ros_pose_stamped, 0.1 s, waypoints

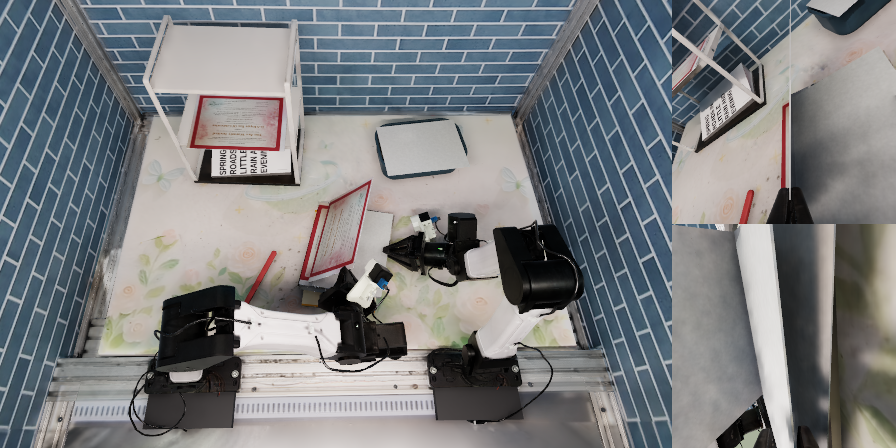R 274 -139 49, 23 91 -35, -15 -32 -94, 14. L 181 -23 152, 94 2 -35, -20 -79 -58, 2. Camera -123 17 963, 46 -3 -89, -2 -100 2
right_pose: {position: {x: 0.2742, y: -0.1387, z: 0.0487}, orientation: {x: -0.810, y: 0.129, z: -0.051, w: 0.570}}
right_gripper: {position: 0.0140}
left_pose: {position: {x: 0.1814, y: -0.0229, z: 0.1521}, orientation: {x: -0.778, y: 0.260, z: -0.538, w: 0.193}}
left_gripper: {position: 0.0017}

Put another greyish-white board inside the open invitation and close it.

right_pose: {position: {x: 0.2770, y: -0.1392, z: 0.0446}, orientation: {x: -0.855, y: 0.120, z: -0.051, w: 0.502}}
right_gripper: {position: 0.0187}
left_pose: {position: {x: 0.1816, y: -0.0230, z: 0.1526}, orientation: {x: -0.780, y: 0.257, z: -0.538, w: 0.191}}
left_gripper: {position: 0.0000}
